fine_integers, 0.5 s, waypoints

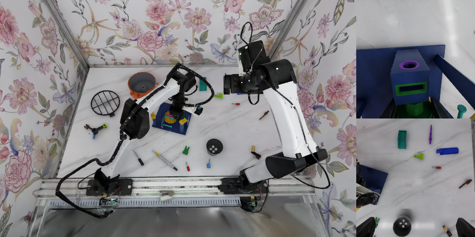R 303 -234 337, 52 0 -85, 1 -100 1, 94. L 331 -12 79, -15 -4 -99, -94 33 13, 38. Camera -159 4 903, 50 -1 -87, -1 -100 0
30273,-23404,33712,30180,190,8477,9380,33069,-1155,7857,17383,-24375,-783,3788

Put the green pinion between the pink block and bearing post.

30261,-23432,33702,30177,182,8472,9380,33257,-1391,7355,17433,-24490,-413,0
